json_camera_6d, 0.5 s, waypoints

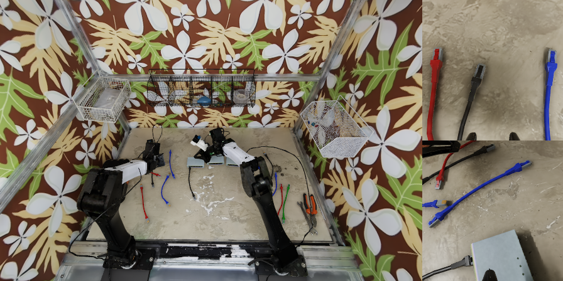R -85 92 995, -80 34 49, 25 -56 79, 0. L -305 110 992, -16 2 99, 97 -20 16, 24. Camera 886, -2 -65 -76
{"right": {"position": [-0.085, 0.092, 0.995], "rotation": [-0.538, -0.761, -0.363, 0.251, -0.556, 0.793], "gripper": 0.000}, "left": {"position": [-0.305, 0.110, 0.992], "rotation": [-0.205, -0.979, -0.014, 0.965, -0.205, 0.163], "gripper": 0.024}}

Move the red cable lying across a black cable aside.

{"right": {"position": [-0.078, 0.093, 1.003], "rotation": [-0.544, -0.769, -0.336, 0.265, -0.537, 0.801], "gripper": 0.000}, "left": {"position": [-0.375, 0.095, 1.008], "rotation": [-0.257, -0.966, -0.009, 0.948, -0.254, 0.190], "gripper": 0.025}}
